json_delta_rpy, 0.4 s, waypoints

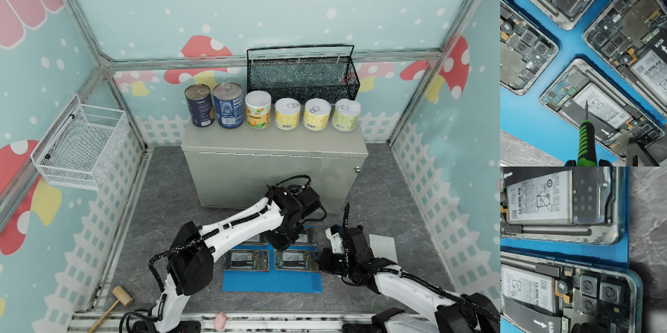R 214 -154 28, 34 55 -76, -4 -80 -60, 0. L 235 -44 122, 2 -6 -100, 64 -77 6, 12. Camera -91 35 908, 62 3 -78, 2 -100 -3

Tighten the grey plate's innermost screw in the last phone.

{"right": {"position": {"x": -0.3, "y": -1.9, "z": -6.2}, "rotation": {"roll": -0.8, "pitch": -0.6, "yaw": -0.2}}, "left": {"position": {"x": -1.4, "y": 4.5, "z": -15.1}, "rotation": {"roll": 2.9, "pitch": 1.3, "yaw": 0.1}, "grip": 0.00}}
